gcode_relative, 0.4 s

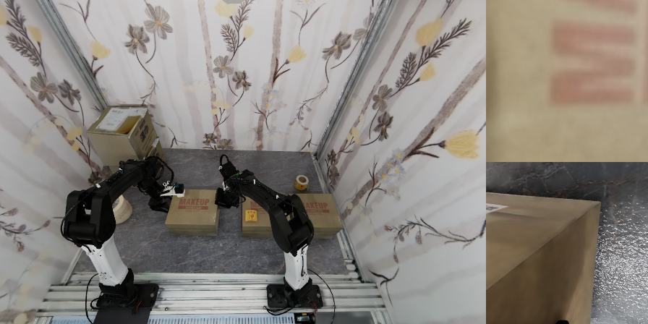R 319 -9 101, 0 46 -89, -2 -89 -46, 0. L 322 209 99, -13 -43 -89, -99 0 15, 64. Camera -111 -86 883, 67 -2 -75, 0 -100 3

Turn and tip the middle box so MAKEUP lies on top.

T1 G91 G1 X-4.1 Y-14.0 Z-18.8 A-1.8 B0.2 C0.1 S0.0
T2 G91 G1 X-3.6 Y13.3 Z-21.6 A2.8 B0.9 C0.0 S64.5
